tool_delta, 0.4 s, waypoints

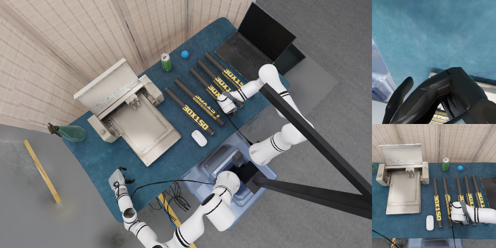R 196 1176 313, -74 67 -7, 55 65 53, 70, tips -29 85 127, -37 144 139, -36 83 85, -46 84 66, -63 80 59. L -321 1154 -57, 48 85 23, -69 21 69, 70, tips 8 83 128, 21 142 144, 23 80 81, 36 84 68, 53 80 60. Camera 1258, 0 98 20, 100 0 0

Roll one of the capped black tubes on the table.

R480516538500500500507t500500500i500500500m500500500 L500500500500500500506i500500500
